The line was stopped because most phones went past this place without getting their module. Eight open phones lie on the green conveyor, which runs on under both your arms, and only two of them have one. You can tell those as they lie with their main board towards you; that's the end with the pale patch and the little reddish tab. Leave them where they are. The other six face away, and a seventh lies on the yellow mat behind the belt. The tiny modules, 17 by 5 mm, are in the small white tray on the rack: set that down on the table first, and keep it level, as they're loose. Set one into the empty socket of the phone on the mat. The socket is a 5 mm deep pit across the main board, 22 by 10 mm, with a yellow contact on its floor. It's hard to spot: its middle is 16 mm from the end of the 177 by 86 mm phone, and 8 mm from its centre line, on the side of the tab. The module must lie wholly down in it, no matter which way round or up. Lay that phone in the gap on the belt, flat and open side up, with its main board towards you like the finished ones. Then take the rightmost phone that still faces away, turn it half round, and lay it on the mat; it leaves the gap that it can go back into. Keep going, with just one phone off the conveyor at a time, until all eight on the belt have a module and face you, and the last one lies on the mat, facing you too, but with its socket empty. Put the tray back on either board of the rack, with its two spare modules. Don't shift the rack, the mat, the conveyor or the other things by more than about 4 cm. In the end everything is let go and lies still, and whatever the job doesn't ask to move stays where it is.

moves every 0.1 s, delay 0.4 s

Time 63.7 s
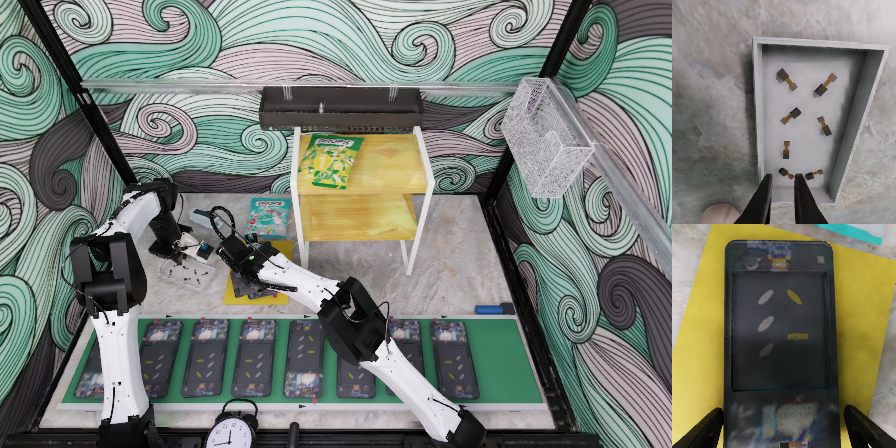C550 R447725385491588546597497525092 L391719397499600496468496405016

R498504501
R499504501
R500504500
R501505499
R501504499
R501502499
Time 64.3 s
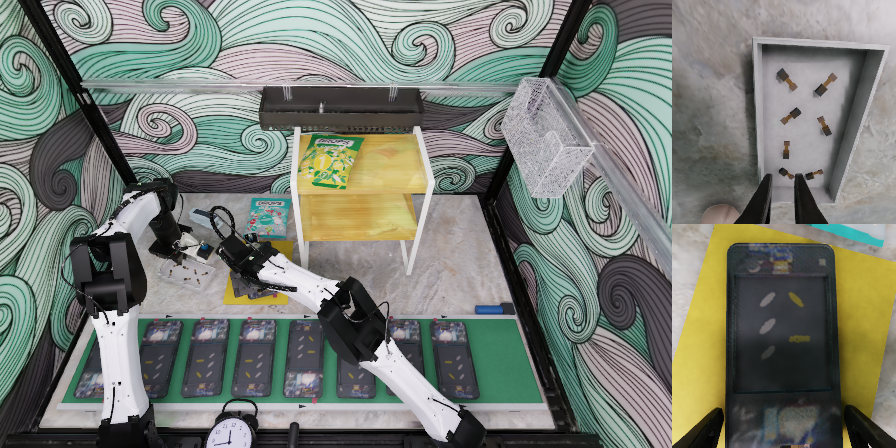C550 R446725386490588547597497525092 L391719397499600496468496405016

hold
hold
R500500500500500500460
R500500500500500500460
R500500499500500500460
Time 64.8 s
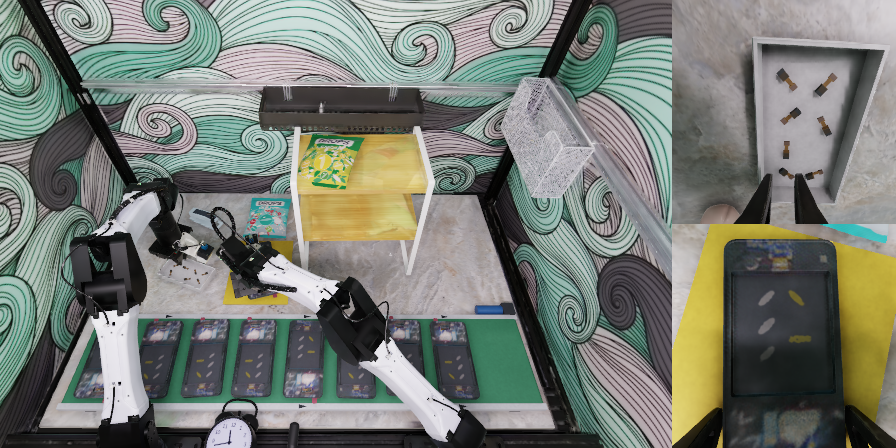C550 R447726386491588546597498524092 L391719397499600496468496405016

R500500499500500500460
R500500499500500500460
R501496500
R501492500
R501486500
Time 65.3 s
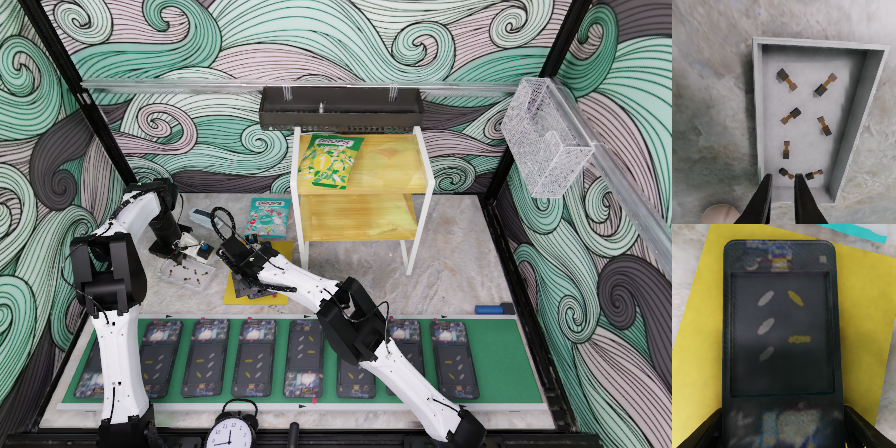C550 R447726386491588547597498524086 L391719397499600496468496405016

R500480499
R500476499
R499473500
R498477502
R498482502
R498487501
R498487502
R497487502
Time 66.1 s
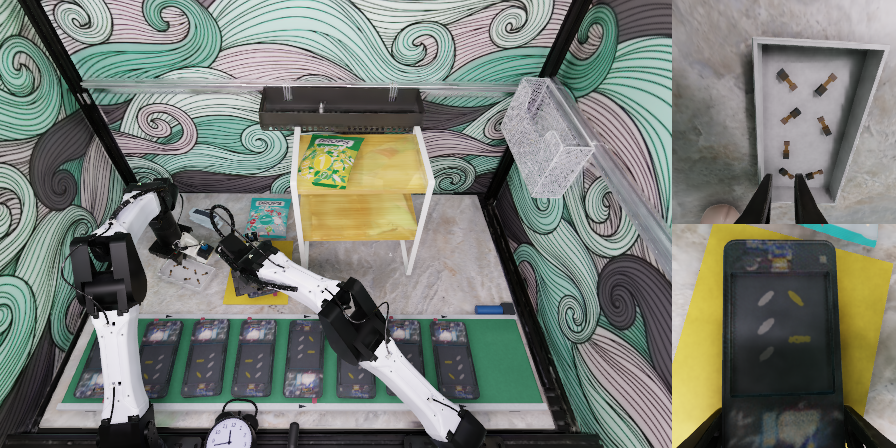C550 R447723385492588546597497524086 L391719397499600496468496405016

R496487503
R496487503
R497489503
R499495501
hold
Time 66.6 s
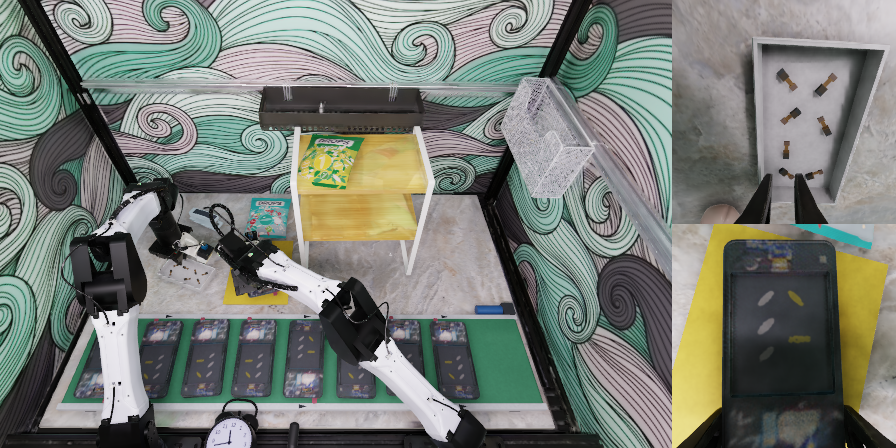C550 R447722385492589545597496524086 L391719397499600496468496405016

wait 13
R500492500
R500485500
R500472498
R500461497
R508465481
R516476464498501498490
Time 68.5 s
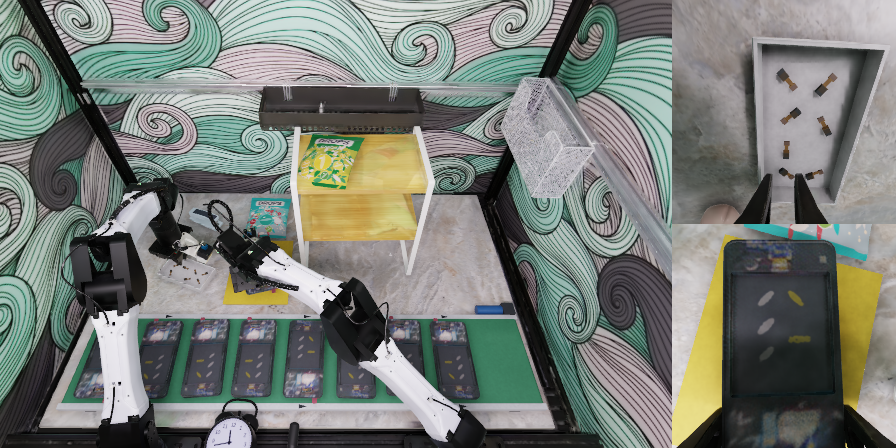C550 R447720385491588546597497524086 L391719397499600496468496405016

R527488442497503497490
R520481434502503502490
R516478428505503506490
R514479430507504508490
R517485433506506508490
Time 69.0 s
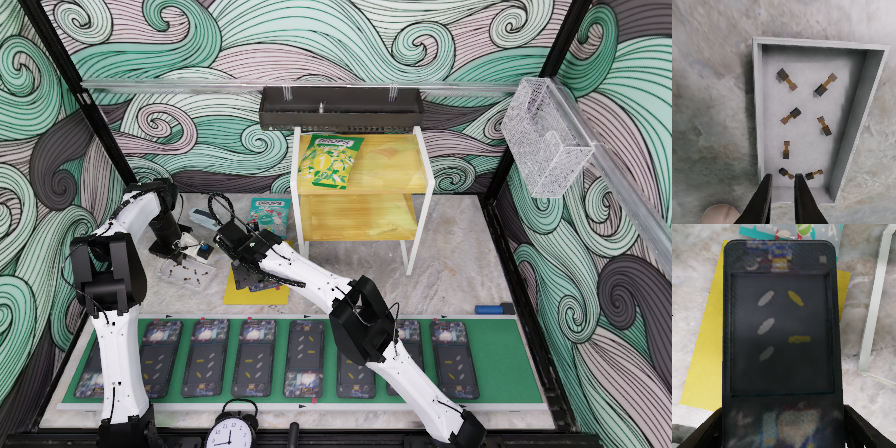C550 R453711379495590544597494523086 L391719397499600496468496405016

R522491435505507506490
R533494439504508505490
R543495443504508504490
R559495465503508503490
R569495486503508503490
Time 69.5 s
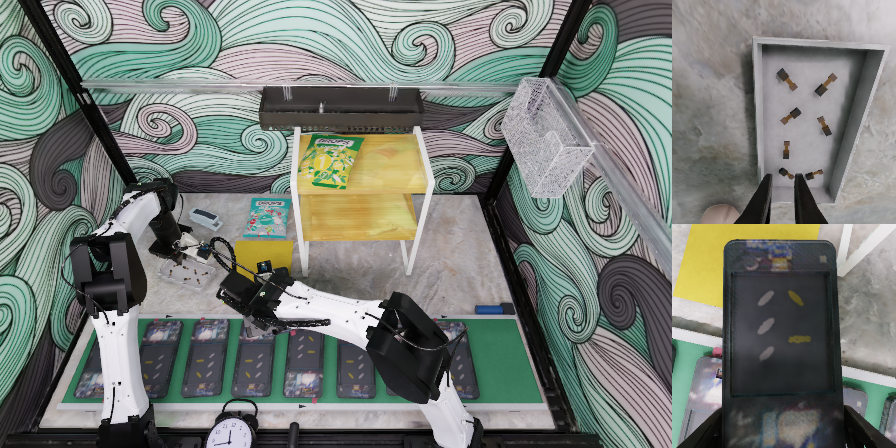C550 R464706348496590544597494523086 L391719397499600496468496405016

R575497507503508502490
R578499518503507501490
R577500522502505500490
R575502521
R573503518500499498490
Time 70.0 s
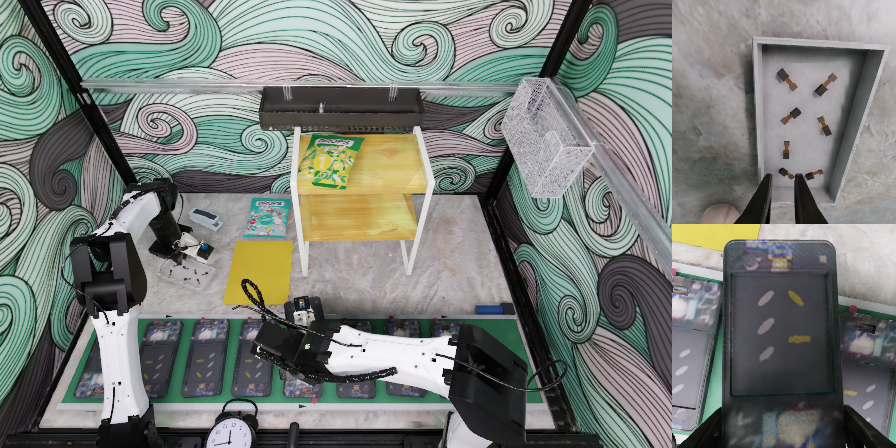C550 R487704329495589545598497517086 L391719397499600496468496405016

R571504516498496498490
R569505515498495498490
R567506515497493498490
R566506509497491499490
R564505505497489500490
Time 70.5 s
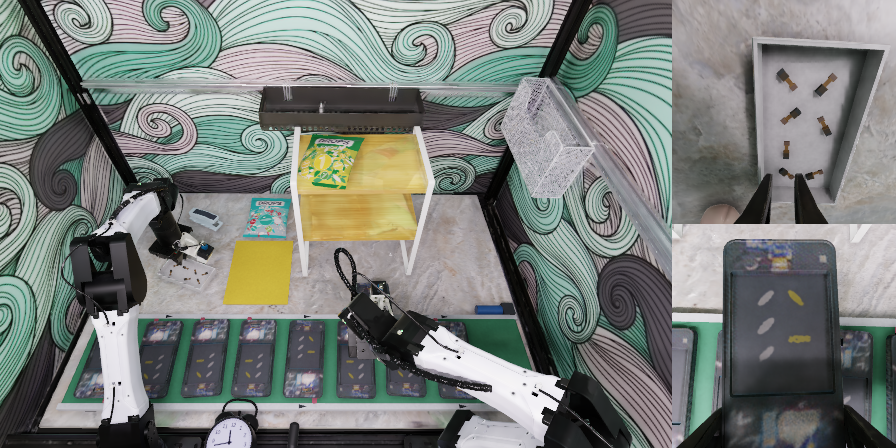C550 R519702337500587549600498503086 L391719397499600496468496405016

R561504492499488501490
R557504481499486501490
R551504468499485502490
R547505460498485503490
R539510459499484504490
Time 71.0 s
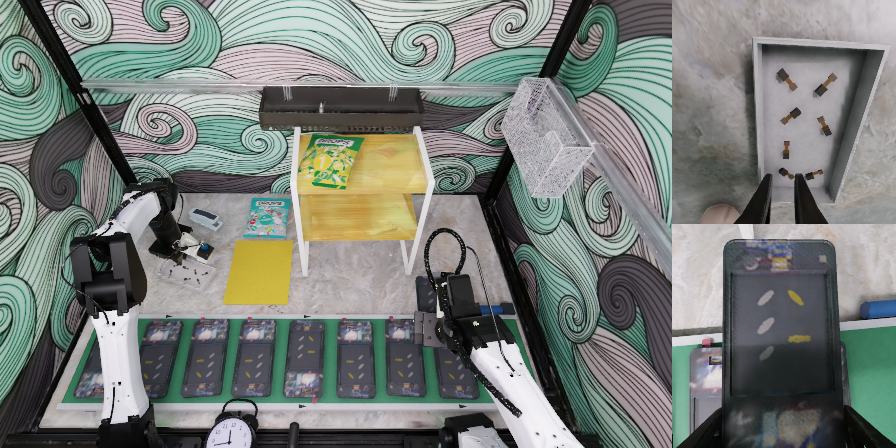C550 R557702342508588546599497490086 L391719397499600496468496405016

R534512462500483504490
R519518477503482504490
R509523490504482504490
R497524504506483504490
R493525509507487503490
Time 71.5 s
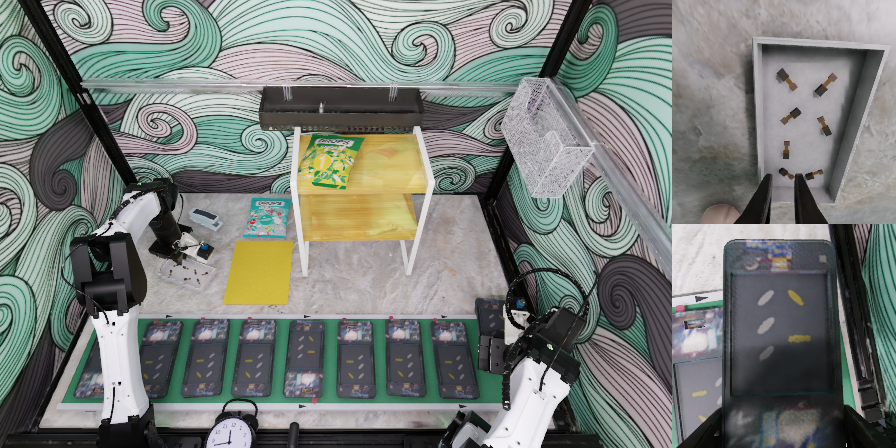C550 R585703328512589544598495483086 L391719397499600496468496405016

R493521511508491503490
R494517511507494503490
R495509510507496503490
R494504510507496504490
R492502509506497505490
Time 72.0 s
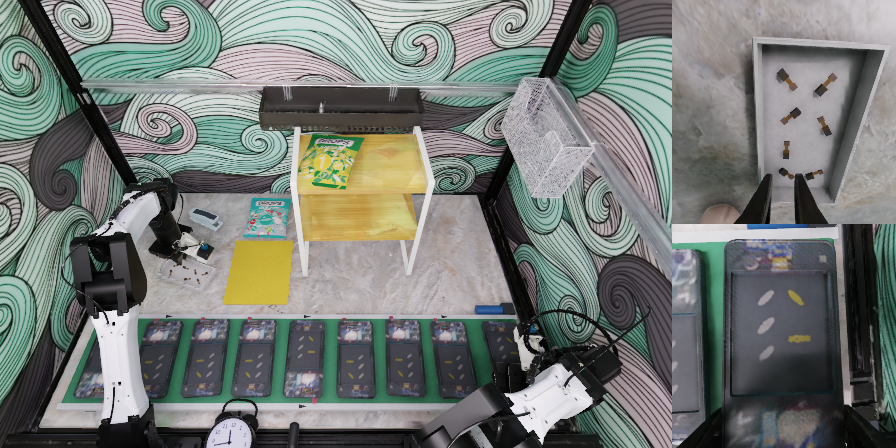C550 R592713319505591541600496495086 L391719397499600496468496405016

R491502509506497506490
R490502508505497506490
R489502508505497507490
R490502506505497506490
R492501505504498505490
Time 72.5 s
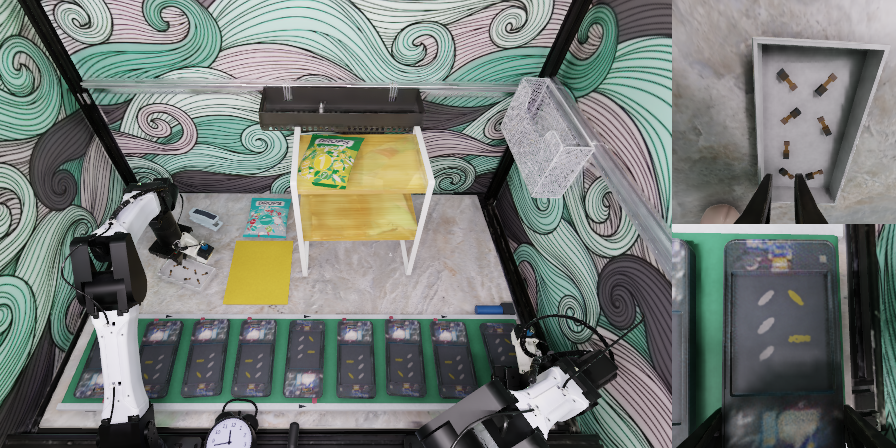C550 R594716319507590543600494496086 L391719397499600496468496405016

R494500503503499503490
R497499502
hold
hold
hold
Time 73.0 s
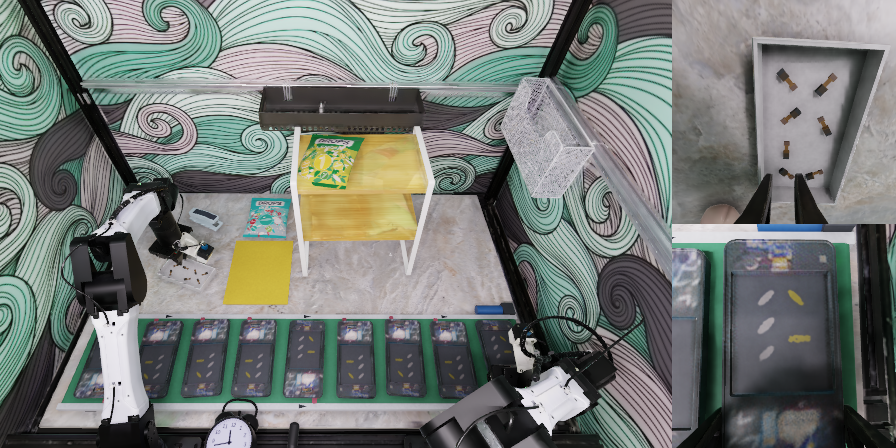C550 R592716321502589546600498498086 L391719397499600496468496405016

hold
R500503500
R500505500
R500508500
R501509501
R503507502
R504507502
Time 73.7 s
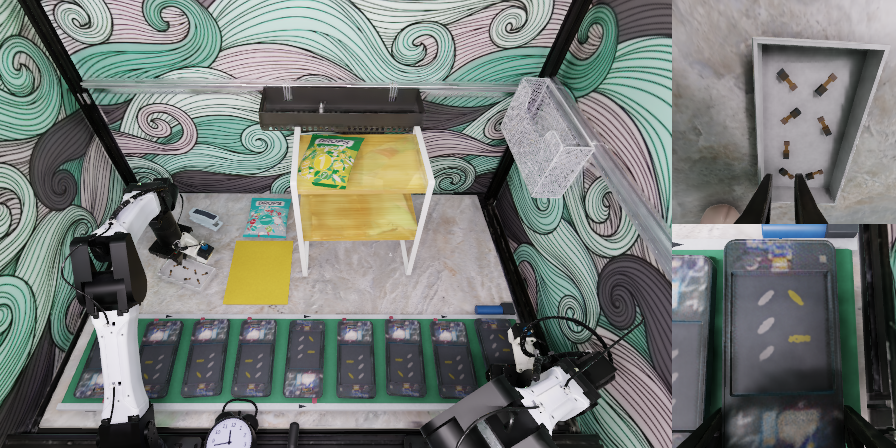C550 R591716322501588548600500499086 L391719397499600496468496405016

R504507502
R503509501
R503509501
R500500500500500500490
hold
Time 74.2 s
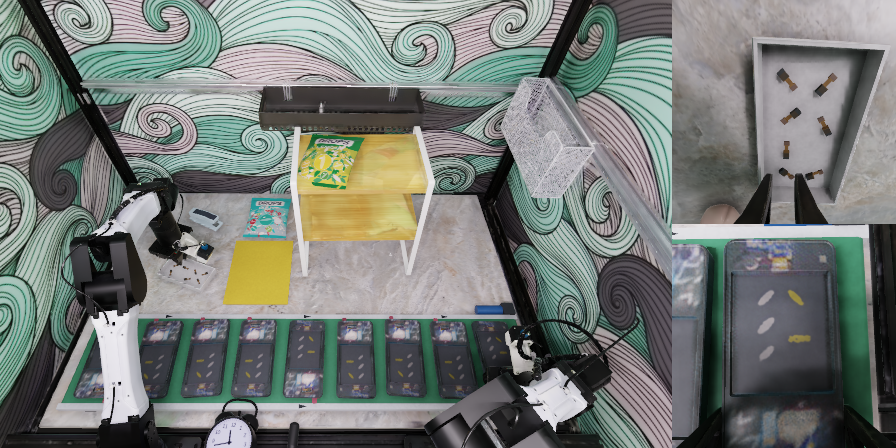C550 R590719321500588547600501499086 L391719397499600496468496405016

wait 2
R499499500500500500514
R499500500500500500508
R500500500500500500507
R500500499
hold
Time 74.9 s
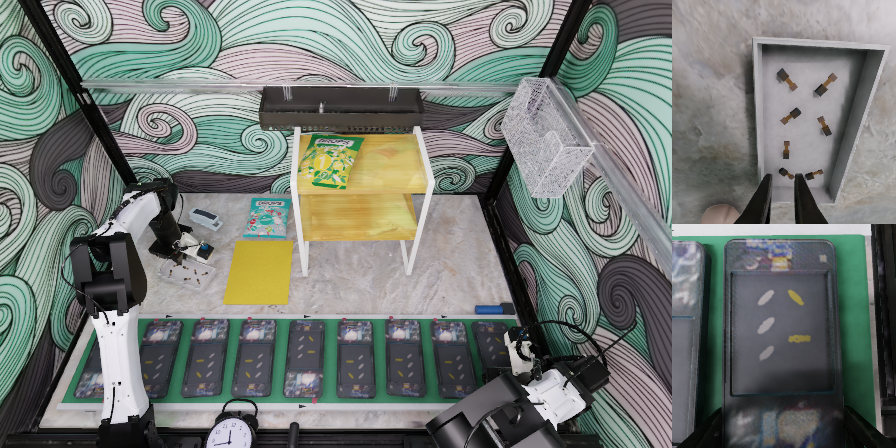C550 R590720321500588548600500499086 L391719397499600496468496405016

hold
R500493498
R500485498
R501473499
R502463501
R501466509499510500500
